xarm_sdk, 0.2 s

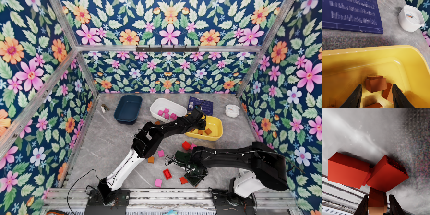R 73 -127 29, -12 -10 -99, 65 -76 0, 32. L 415 -216 58, 47 -60 -64, -41 -80 44, 48. Camera -152 50 875, 65 0 -76, 0 -100 0
right.set_servo_cartesian([72.8, -127.1, 29.2, -179.9, 9.3, 40.5])
right.set_gripper_position(282)
left.set_servo_cartesian([414.7, -215.6, 58.0, 145.6, -38.7, -4.2])
left.set_gripper_position(430)

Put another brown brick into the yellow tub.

right.set_servo_cartesian([73.7, -124.8, 24.0, -180.4, 9.6, 40.4])
right.set_gripper_position(273)
left.set_servo_cartesian([397.4, -190.6, 105.1, 147.6, -36.5, -4.5])
left.set_gripper_position(462)
